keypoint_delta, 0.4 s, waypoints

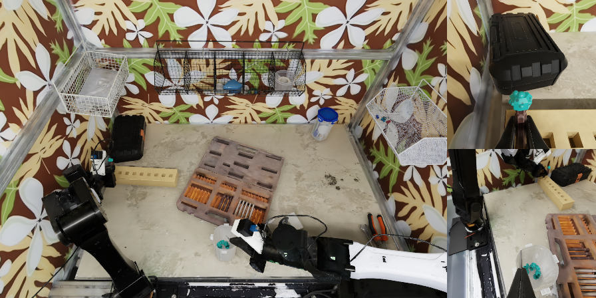R 28 670 218, -83 45 32, 36 1 93, 2. L -453 815 557, 6 43 90, 100 -1 -7, 11. Camera 885, 0 78 63, 100 0 0

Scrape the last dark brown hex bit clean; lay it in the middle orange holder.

R491516503509514501506514492 L502479501494459514515459514
